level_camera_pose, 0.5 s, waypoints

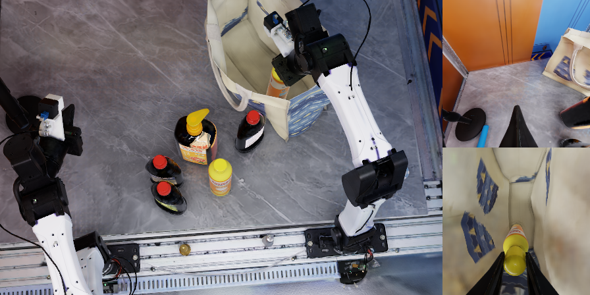R 146 1140 507, -21 92 32, 81 -1 59, 30. L -325 1118 391, 21 33 92, 98 -1 -22, 0. Camera 1376, 0 96 27, 100 0 0
R536785377479592532581499559030 L419779348521533592598499478000

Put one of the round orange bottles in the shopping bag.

R539787371483596522581501558000 L419779348521533592597499478000
